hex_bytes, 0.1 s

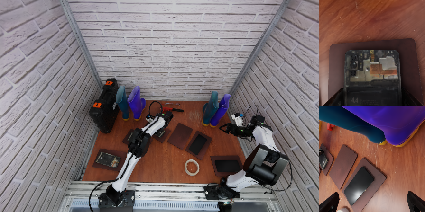R 458 774 441, -46 72 51, 86 51 5, 93. L -42 913 534, -44 84 32, 60 0 80, 73. Camera 936, 1 77 64, 100 -1 0

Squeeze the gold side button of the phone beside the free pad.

8008008008008008000008008008008008008005BF
